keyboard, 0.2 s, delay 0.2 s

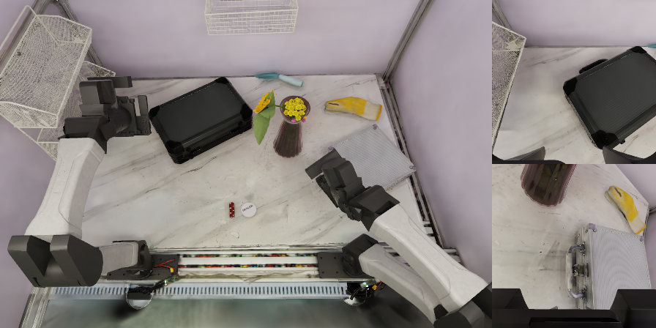R 266 778 338, 9 73 67, 79 -47 40, 35. L -326 657 481, -3 67 74, 100 1 2, 74. Camera 887, -2 88 48, 100 2 0

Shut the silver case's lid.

esc
